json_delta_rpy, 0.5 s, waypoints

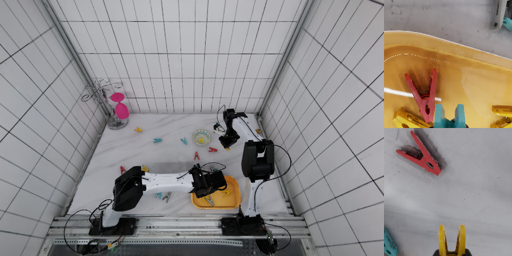R 390 -262 102, 5 4 -100, 59 -81 -1, 16. L 160 -142 62, 28 -22 -93, 28 -91 30, 16. Camera -134 -63 887, 64 0 -77, 0 -100 0

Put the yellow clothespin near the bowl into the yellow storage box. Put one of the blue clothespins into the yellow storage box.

{"right": {"position": {"x": -7.6, "y": 1.8, "z": 3.3}, "rotation": {"roll": -0.3, "pitch": -0.2, "yaw": -1.5}, "grip": 0.00}, "left": {"position": {"x": 9.4, "y": -13.0, "z": -30.2}, "rotation": {"roll": -3.8, "pitch": -6.1, "yaw": 0.6}, "grip": 0.35}}
